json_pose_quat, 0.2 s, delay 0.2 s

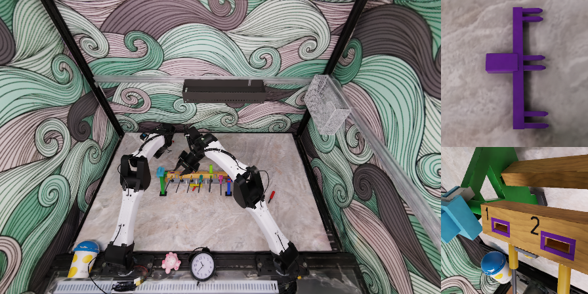R 353 134 152, -20 68 -70, -35 -72 -60, 32. L 551 319 44, 24 58 -77, 91 -41 -2, 17. Camera -134 -53 896, 65 -1 -76, 0 -100 1
{"right": {"position": [0.353, 0.134, 0.152], "rotation": [0.351, -0.913, 0.129, 0.162], "gripper": 0.032}, "left": {"position": [0.551, 0.319, 0.044], "rotation": [0.191, -0.793, -0.508, -0.277], "gripper": 0.017}}

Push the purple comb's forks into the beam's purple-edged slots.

{"right": {"gripper": 0.034}, "left": {"position": [0.565, 0.342, 0.029], "rotation": [0.186, -0.789, -0.510, -0.286], "gripper": 0.016}}
